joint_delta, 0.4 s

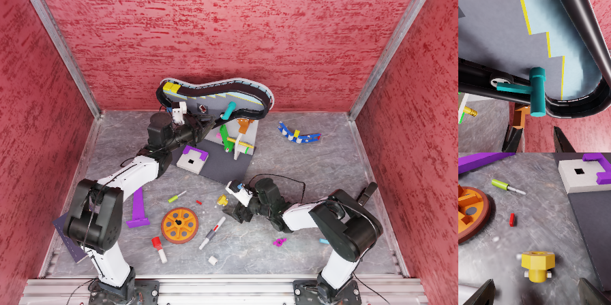R joints 37 101 33 33 -23 -14, 288 -17 48, 38 75 -54, 89 -45 0, 77. L joints -18 102 67 30 35 -80, 465 53 277, 59 -80 -7, -6 -13 99, 28. Camera -132 21 962, 57 -3 -82, -1 -100 3

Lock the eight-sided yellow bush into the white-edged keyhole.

R526570529553540535500 L500500500500500500499
